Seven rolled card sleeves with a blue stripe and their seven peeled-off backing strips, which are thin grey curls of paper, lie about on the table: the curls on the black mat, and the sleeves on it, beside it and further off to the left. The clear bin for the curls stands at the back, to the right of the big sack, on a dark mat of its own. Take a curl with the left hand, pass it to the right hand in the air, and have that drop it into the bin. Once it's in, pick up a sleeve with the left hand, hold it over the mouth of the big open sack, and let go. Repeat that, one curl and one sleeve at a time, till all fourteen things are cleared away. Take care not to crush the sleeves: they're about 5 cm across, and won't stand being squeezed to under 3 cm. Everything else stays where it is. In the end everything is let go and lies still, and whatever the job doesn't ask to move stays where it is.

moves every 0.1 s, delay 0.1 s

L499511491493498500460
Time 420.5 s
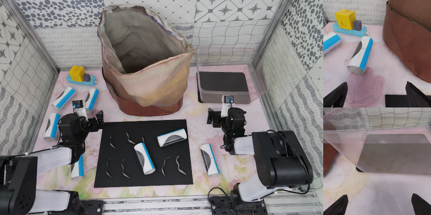C557 R562696375496546589600502503089 L418689363501544590600492502088

L498522483486496500460
L500526471479495499465
L503525462476494499486
L506517456475493499493
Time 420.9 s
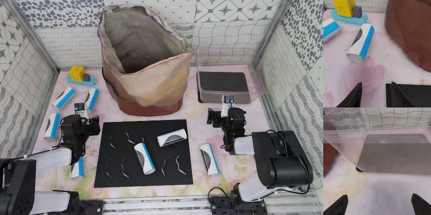C557 R562696375496546589600502503089 L418694358500556583600492505039

L508512454475493499500
L507507450474492499500
L506507446472492499500
L505507440470491500500
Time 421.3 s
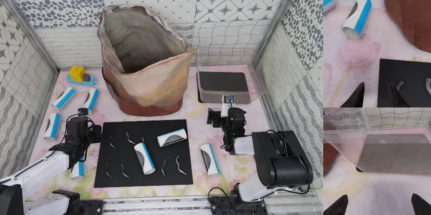C557 R562696375496546589600502503089 L424695346500572570599491510036

L505507436469490500500
L505504430467489501500
L504501426466488501500
L508498432470491501500
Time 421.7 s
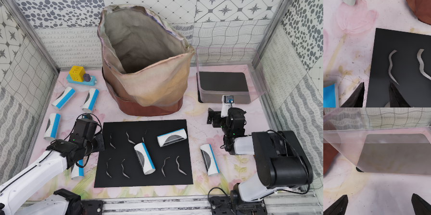C557 R562696375496546589600502503089 L430694330500588548598491516036

L512496438473493500500
L512502450478495500500
L510508461481495500500
L503514470484496502500
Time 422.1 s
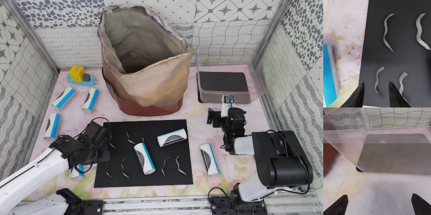C557 R562696375496546589600502503089 L437693316501596528598494520036

L499514477487497503500
L497509484491498503500
L496506488493498503500
L495504490495499502500
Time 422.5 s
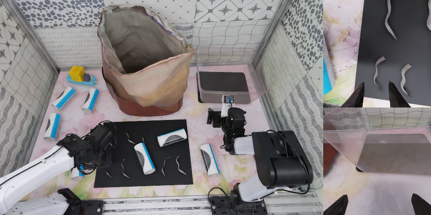C557 R562696375496546589600502503089 L439696311499598518597497522036

L495503491496499502500
L495502492496499502500
L495502492496499502500
L496502493497499502500
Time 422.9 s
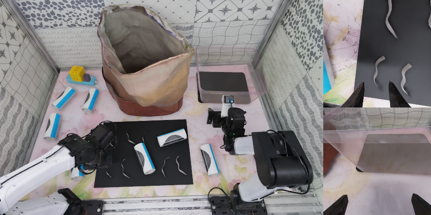C557 R562696375496546589600502503089 L439696311499599517597497523036

L497502494
L498501496
L499501498
hold
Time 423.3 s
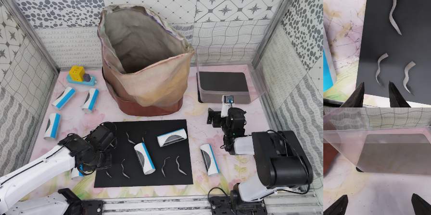C557 R562696375496546589600502503089 L438696309498599515597499524036

hold
hold
L505503508503500498500
L511506516506500495500
L510518518505499496500
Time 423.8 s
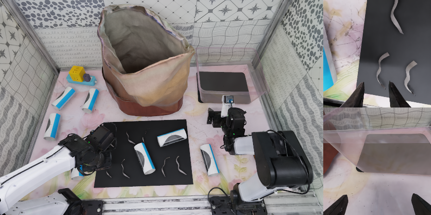C557 R562696375496546589600502503089 L438697309498599515597499524036

L510528519504499497500
L504530512501500499500
L500527507500499500500
L499516506
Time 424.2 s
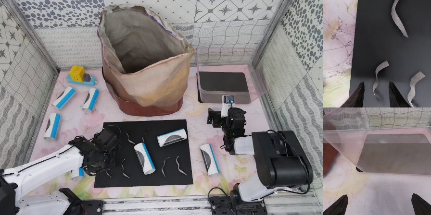C557 R562696375496546589600502503089 L439706310496599513597500524036

L500509505501500499500
L501503506
L501501507
L501500506
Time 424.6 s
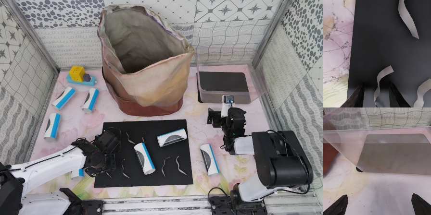C557 R562696375496546589600502503089 L438710310496599513597501525036

L501500505
L501500504
L501500504
L501500504
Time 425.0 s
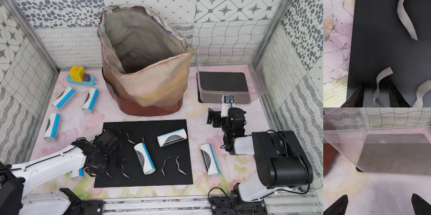C557 R562696375496546589600502503089 L438710311497599513597500525036

L500500503
L501499502
hold
hold
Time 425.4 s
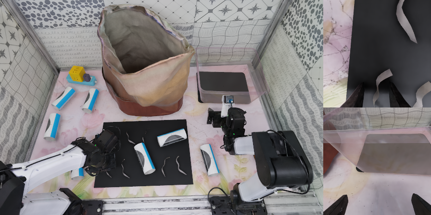C557 R562696375496546589600502503089 L438710311497599513597500525036

hold
R494503493497496499460 L501499501501500500470
R488506486494492497460 L501499501501500500470
R477504475492485496473 L501499501501500500485
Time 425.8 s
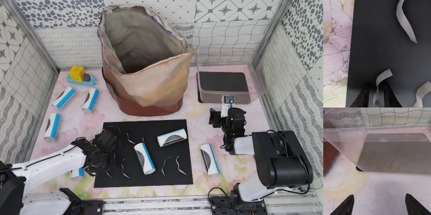C557 R562696374496547588600502504060 L438710311497599513597500525012

R468498467493479495495
R459491459494473495500
R454491452495470495500
R451492447495468495500 L494493492497499502500
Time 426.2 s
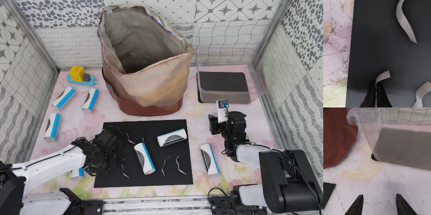C557 R554693365482551584597498522045 L438710311497599513597500525002

R451496443495468495500 L489487483494499505500
R453498442495468495500 L496474486495497501500
R455499441495468495500 L505464490497494497500
R458498442496468495500 L525458499499490489500
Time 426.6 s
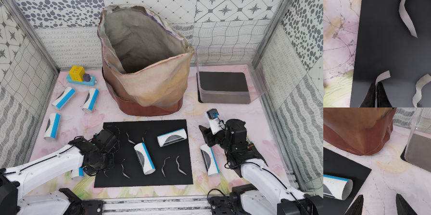C557 R540687349459550576586493551045 L438705310496599512597500526002

R460497442497468495500 L542457504499487482500
R463497442498468496500 L560462507497486478500
R464494442498468496500 L573467509496486475500
R466491443499469496500 L580477509494487475500
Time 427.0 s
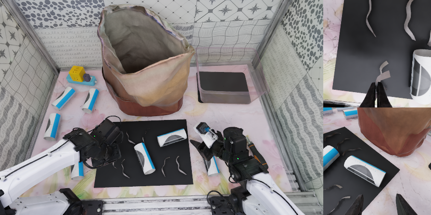C557 R528683333439551561566489575045 L451691314512598516593483534002

R467486444501469497500 L584481510493486474500
R469476454505472500500 L584486510493487475500
R470471462508476502500 L584488511493488476500
R469470479510483505500 L573493508493490480500
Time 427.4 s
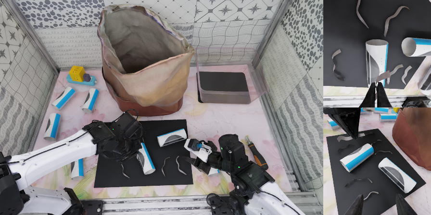C557 R518679317424550542540485590045 L475686318532594514583465544002

R467470493511489507500 L562497506494492483500
R466485505508494506500 L544499503495494488500
R464496511505497505500 L532500502496497492500
R468505511502499503500 L520498502497498495500
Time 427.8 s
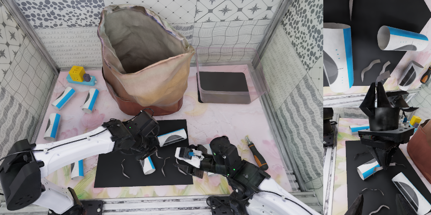C557 R507676311417547531525481595045 L492687320543590512575457551002

R473509510501500502500 L513498501499499496500
R481507507500501502500 L509498500499499497500
R487506504500500501500 L507498499
R492499503 L506499499
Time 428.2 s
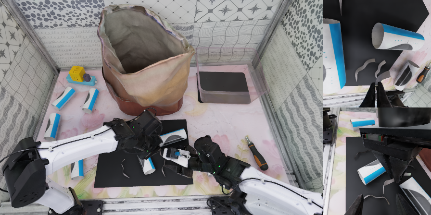C557 R500684312419552527521483596045 L494687321544589512573456552002

R495496502 L506499499
R497495502501501503500 L505499499
R497495501 L504500499
R497496501 L503500500
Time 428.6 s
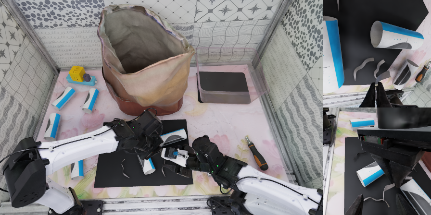C557 R499684313419551528522483596045 L495687320545588512572455553002

R498497500
R498498500
hold
hold
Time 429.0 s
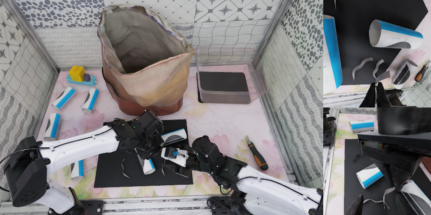C557 R498683313418550528522483596045 L496687320546588512572455553002

hold
hold
hold
hold
R501500500500500499461
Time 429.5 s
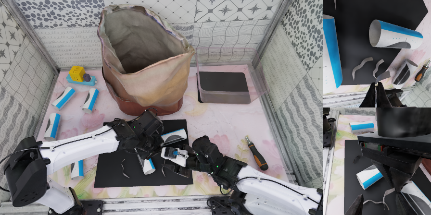C557 R498683313418549528523483596045 L496687320546588512572455553002

R501500500500500499461
R500500500500500500480
R500500498 L500499503
R500500498 L500499503
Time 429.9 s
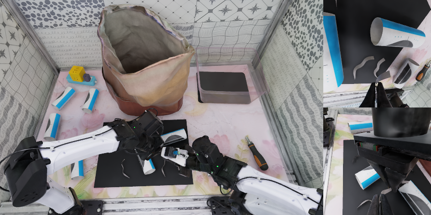C557 R498683313418549529524482596003 L496687320546588511573456553002

R500500498 L500499503
R500500498 L500499502
R500500498 L500499502
R500500498 L501499501
R500501498
R500500498
R500500498 L500499502
R500501498 L500499502
R500501498
R499501498
R499501498
R499500498
R499501498
R499501498
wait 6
L501499500500500500540
L501499500500500500540
R501500502 L499500499500500500540
R503498509501504499500 L496502497498501502534
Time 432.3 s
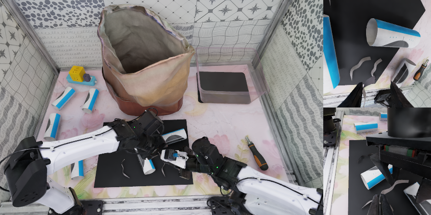C557 R498683310416549525519484597003 L497686321547587513572453552045

R503498509502504499500 L496502496498501502525
R503498509502504499500 L496502495498501502509
R502497509502504499500 L496502495
R502497508502503499500 L497502496
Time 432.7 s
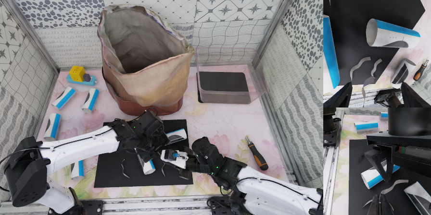C557 R498684311417550525520484597002 L497686321547587513572454552074

R501497505 L498501497
R499495504 L490497494497502503500
R498495502 L482494491496503505500
R498496501 L480482498498501503500
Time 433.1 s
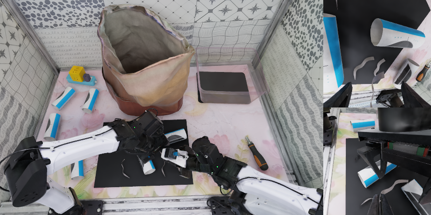C557 R499684312418550527522484596002 L495687319545589510573457553074

L482470507501498499500
R506502500499501501500 L483473511504495499500
R512503501498503502500 L483481510505493501500
R524502512498510504500 L480496504505493508500
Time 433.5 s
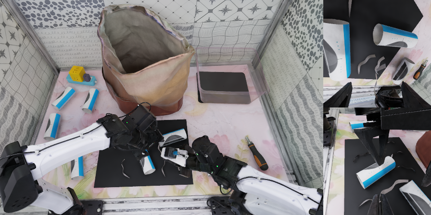C557 R499683313418550529524483596002 L490679320545589512572456554074

R534504518498515504500 L477505502506493513500
R543497536498523505500 L480508499508495517500
R547488549498528505500 L484507497509498518500
R548479559498531505500 L488507496510499518500
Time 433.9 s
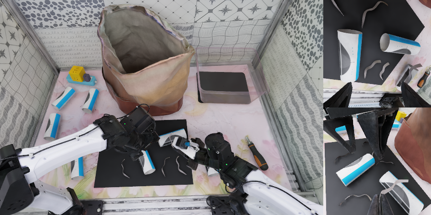C557 R510680324424545547544482588002 L485680320534592519575462554074

R547470562498532505500 L490507499510499519500
R546462563500532506500 L489511500510498520500
R548466562499533505500 L488514499510498521500
R550470560498532504500 L486515498510499521500
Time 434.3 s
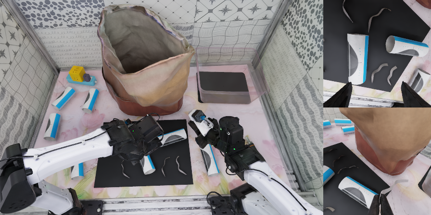C557 R526670346444542571572483567002 L484681317520595526582470549074

R552469561498532504500 L486513498510499521500
R553473562498531505500 L488512499510500520500
R553479563497530506500 L489511499511500520500
R554489563495529506500 L489511498510500519500
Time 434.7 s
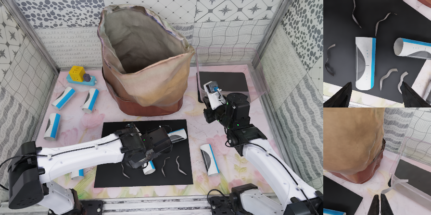C557 R541660368468542585590486540002 L483684315504594533587480545074

R555494564495528506500 L489511498510500518500
R555499563495527507500 L489510498509500516500
R555504562495525507500 L490508499508500515500
R549510555495522507500 L491507500507500513500
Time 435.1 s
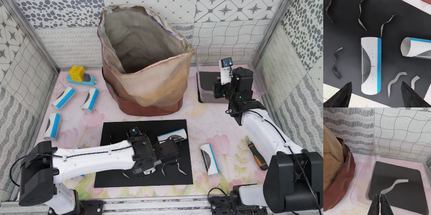C557 R560658394494546589599492511002 L482688313491591540591491542074

R543514549496519507500 L493506500506500511500
R529515535497513506500 L493506500505500509500
R520513525497509505500 L494505500504500508500
R511509512498505503500 L494504501503500507500
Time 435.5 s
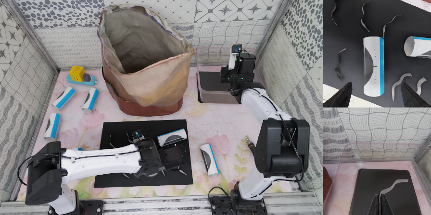C557 R570661407505549587600496497002 L482689312486590542591495540074

R506504505499504502500 L494503502503500506500
R503503501500503502500 L494503502503500505500
R502503500 L494503502502500505500
R501503501 L494503502502500505500
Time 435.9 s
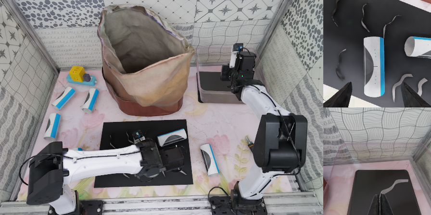C557 R572662409507550586600497494002 L482689312485589543591496540074

R501503501 L494503501502500505500
R501503501 L496503501501500503500
R500503501 L497501500
R500502501
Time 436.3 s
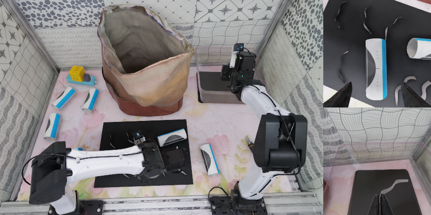C557 R572663409507550586600498493002 L481690312482588544592498540074

hold
hold
hold
hold
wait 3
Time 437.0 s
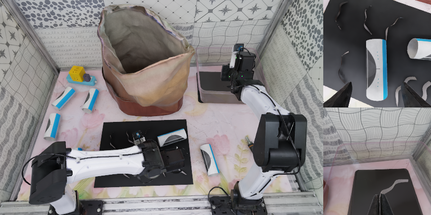C557 R572663409508550586600498492002 L481690312482588544592499540074

hold
hold
hold
R500501499500499500540 L506504504501500497500
R500501499499499500540 L510508507501500495500
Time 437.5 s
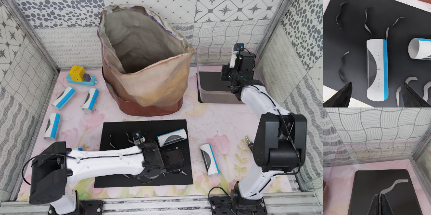C557 R572663409508550586600498492011 L481690312481588544592499540074

R499501499499499500525 L510519512502500495500
L508528515502500495500
L500535516501500499500
L496537515500500501500
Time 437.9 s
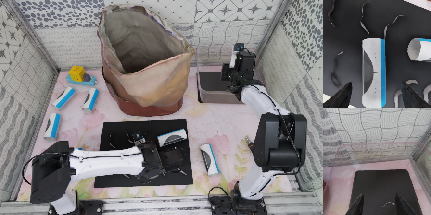C557 R572663409508550586600498492044 L481695314484588545591496541074

L497529511500500502500
L497521508500500502500
L501512506
L502507505
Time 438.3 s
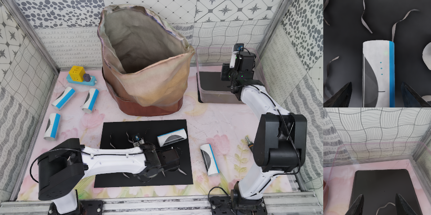C557 R572663409508550586600498492044 L478704316481588544591499542074

L502504504
L501504504
L501504504
L501504504
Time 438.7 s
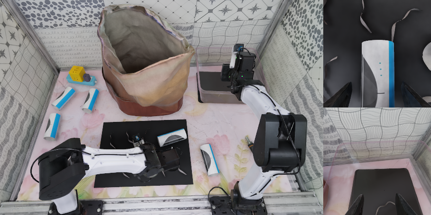C557 R572663409507551586600498492044 L479704316481588544591499542074

L500503503
L501502503
L501500502
hold
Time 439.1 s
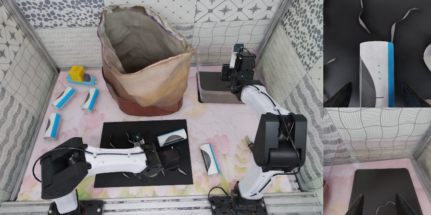C557 R572663409507551586600498493044 L479705317481588544591499541074

hold
hold
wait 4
L500499500500500499465
L500499500500500499465
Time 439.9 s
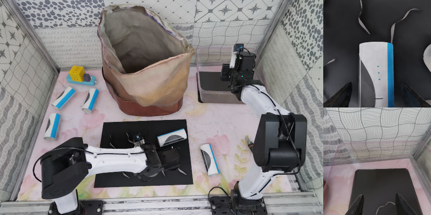C557 R572663409507551586600498493044 L479705317481587544591499541067

L501499500500500499481
hold
hold
hold
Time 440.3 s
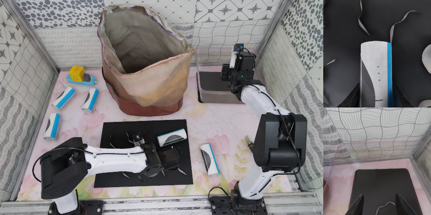C557 R572663409507551586600498493044 L479705317481587545591499541041

L494495494498499503500
L488488490497499506500
L491476489498500505500
L498464490499502503500
L501456495501502498500
L499452498502503496500
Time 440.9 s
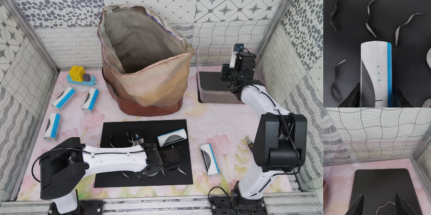C557 R572663409507551586600498493044 L477700316476587543591504541041

L495460500503502496500
L494468501502501497500
L496479501
L498485500
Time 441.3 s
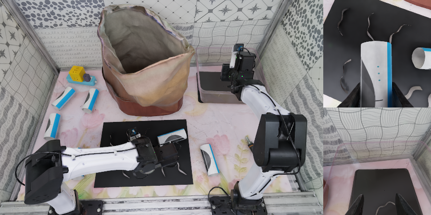C557 R572663409507551586600498493044 L477691316481587545592499540041

L499488500
L499489500
L500489500
L500490501
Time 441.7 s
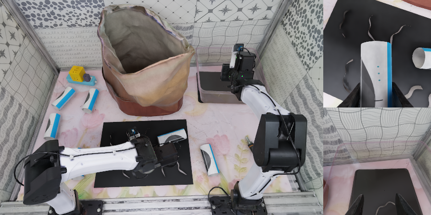C557 R572663409507551586600498493044 L476690316481587545592500540041

L500493500
L500497500
hold
hold
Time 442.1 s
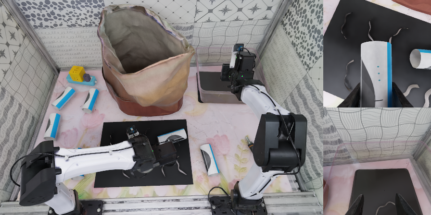C557 R572663409507551586600498493044 L476687316482587546592498540041

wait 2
R499499494 L493492503501503503500
R497499488501499500500 L486484506501506506500
R494501470501498500500 L475468512503509506500
R491503453500497500500 L467455519505510505500
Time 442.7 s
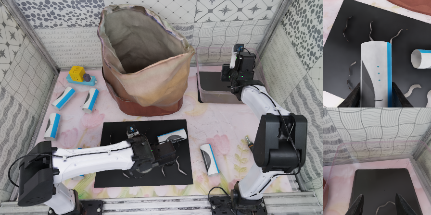C557 R572663408507551586600498493044 L474685317481586547593501536041

R488504436500496500500 L458444525507509503500
R485504429501495500500 L454440527507510503500
R484509423501495500500 L455438528508510502500
R484514422500495500500 L459437528509511502500
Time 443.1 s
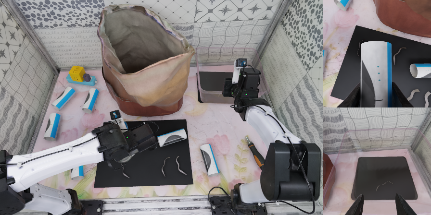C557 R571664387505551586600498495044 L461667324486582555595497530041

R483517424500494500500 L465435529511513502500
R483521425500494500500 L470434530512514502500
R485522436500494500500 L478431535514515501500
R487523447500495500500 L486428539516516500500
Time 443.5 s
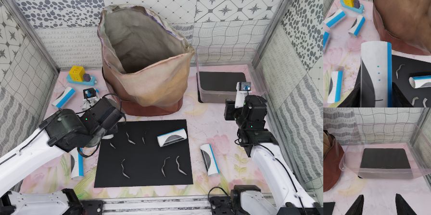C557 R568665363502546589600499499044 L447645332490575566597493523041

R490520465499496500500 L498427545518519499500
R491520475498497500500 L506426550520521498500
R494519486497497500500 L516426556522522499500
R495519491496498500500 L524426561523524499500
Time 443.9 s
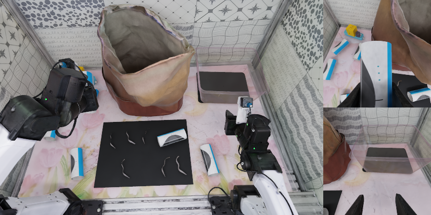C557 R566665352499540592600499502044 L439621344497562578599491511041

R497519495495499500500 L534428565525525499500
R497517496495499500500 L538427568528526499500
R497516496495499500500 L547435568529526498500
R497516496495499500500 L553441569530525498500
